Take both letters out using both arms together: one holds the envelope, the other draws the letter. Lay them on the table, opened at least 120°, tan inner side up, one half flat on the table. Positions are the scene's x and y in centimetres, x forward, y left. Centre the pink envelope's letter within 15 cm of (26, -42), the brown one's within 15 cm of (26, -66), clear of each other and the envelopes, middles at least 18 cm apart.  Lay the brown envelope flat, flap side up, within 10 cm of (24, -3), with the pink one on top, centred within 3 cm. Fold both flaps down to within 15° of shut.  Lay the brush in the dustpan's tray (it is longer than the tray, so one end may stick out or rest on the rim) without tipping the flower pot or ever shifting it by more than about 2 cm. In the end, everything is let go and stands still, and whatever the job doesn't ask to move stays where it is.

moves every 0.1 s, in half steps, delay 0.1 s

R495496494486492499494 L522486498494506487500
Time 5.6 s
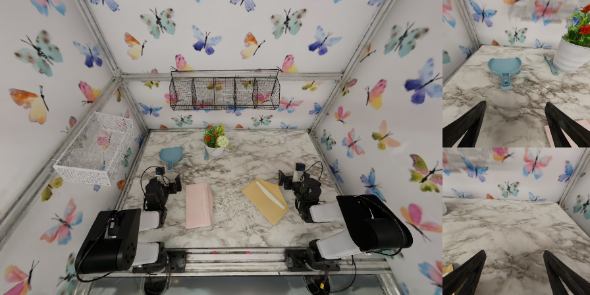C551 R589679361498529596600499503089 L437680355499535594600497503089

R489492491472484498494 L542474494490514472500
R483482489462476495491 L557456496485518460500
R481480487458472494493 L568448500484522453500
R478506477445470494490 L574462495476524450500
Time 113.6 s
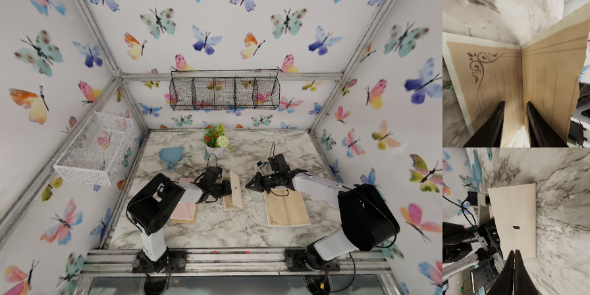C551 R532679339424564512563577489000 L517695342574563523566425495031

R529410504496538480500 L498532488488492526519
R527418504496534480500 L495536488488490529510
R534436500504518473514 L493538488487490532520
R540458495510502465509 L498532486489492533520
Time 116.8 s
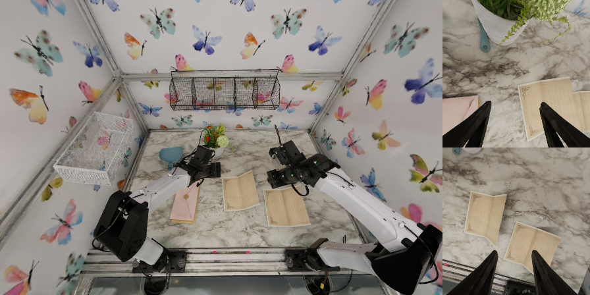C551 R559655336490592537596499527052 L488673360528580553596474487073

R500504500 L461512569538500515500
R500504500 L467516564534500513500
R500504500 L463532571534498516508
R500504500 L468544577535500517508
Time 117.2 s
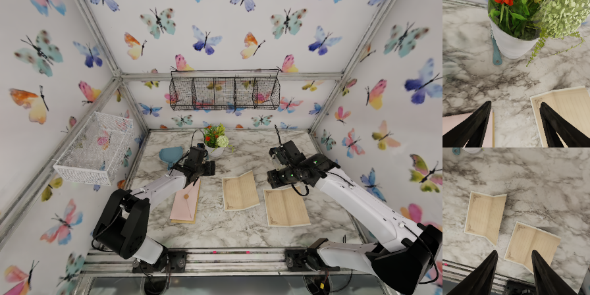C551 R559655336490592537596499527052 L484674366526573563597480484075

R499504498 L470546573533498517505
R499504498 L466548575534498516500
R500504500 L468536577537498513500
R500504500 L469532575537498513500
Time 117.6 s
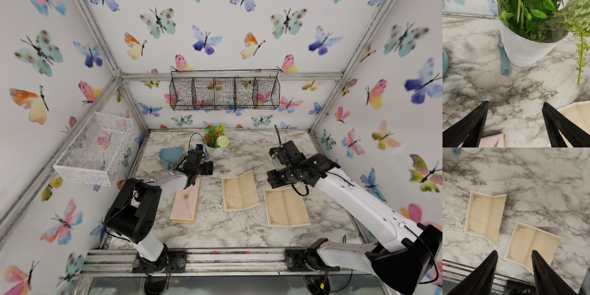C551 R559655336490592537596499527052 L479683375522567571597488481081

R500504500 L478520555530498511500
R497504500 L483514548526498509508
R499504498 L484510543525498508508
L481518542521496509500
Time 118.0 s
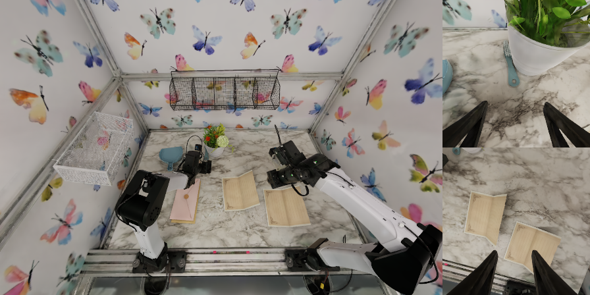C551 R559655336490592537596499527052 L476687382521559578598494479086

L481524534518496509500
L485520528515496508500
L487514524514496507500
L485514523514496507500
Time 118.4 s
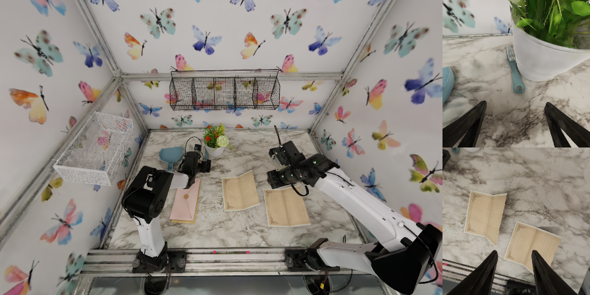C551 R559655336490593536596500527052 L474689386520554582598497478088

L485518523512496505500
L484520521511494507500
L486520517508494506500
L490514513507496505500
